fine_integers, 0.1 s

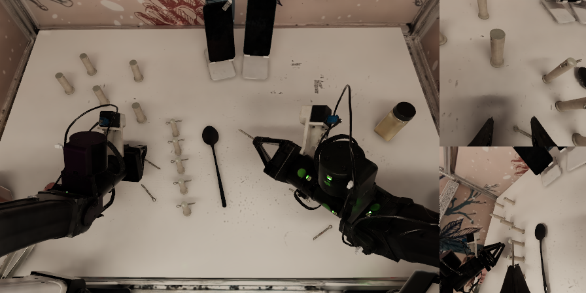R 283 -42 164, 70 65 -30, 17 -57 -81, 3. L 326 231 45, 75 -22 -63, -14 -98 17, 40. Camera 9 30 700, 44 1 -90, 1 -100 -1
28306,-4207,16351,-19765,2576,-9278,291,32582,23122,4476,26524,-811,12310,4015

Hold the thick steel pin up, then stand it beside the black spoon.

28316,-4197,16378,-19766,2595,-9304,0,34721,24735,5538,26469,-1934,14903,4098
